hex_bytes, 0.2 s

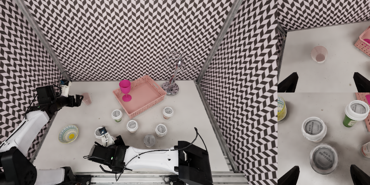R -164 676 211, -35 72 60, 86 0 51, 87. L -399 587 461, 13 58 80, 99 1 -16, 92. Camera 793, -1 77 64, 100 1 0

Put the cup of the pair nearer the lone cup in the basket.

7DA8048518008008000F87E98088037F47FC7FF000
